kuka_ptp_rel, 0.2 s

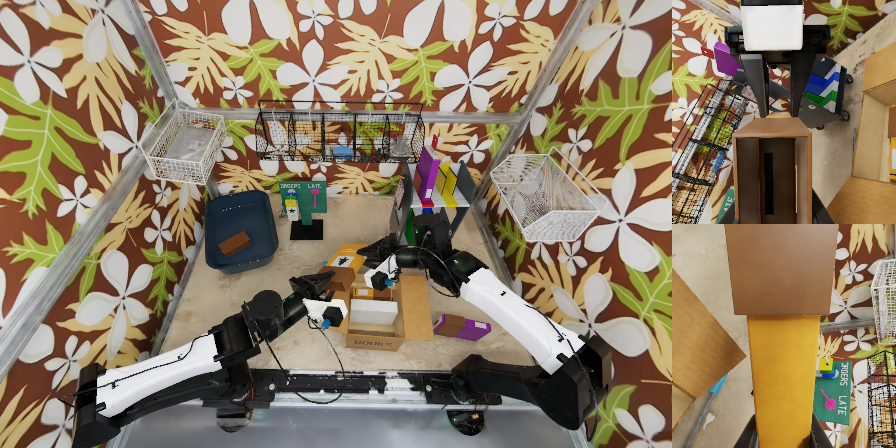R joints 31 71 60 -20 -37 -90, 259 -27 273, 26 87 -42, 44 28 85, 25. L joints -61 39 30 5 -14 59, 183 54 285, 67 -74 -9, -43 -28 -86, 29. Camera -130 44 880, 63 0 -77, 1 -100 1

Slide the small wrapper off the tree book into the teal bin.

R: PTP_REL {A1 0.02, A2 0.06, A3 0.03, A4 -0.01, A5 0.13, A6 -0.04}
R: GRIP(0.0)
L: PTP_REL {A1 -6.09, A2 -5.40, A3 0.58, A4 -6.69, A5 -5.44, A6 -0.42}
L: GRIP(24.2)
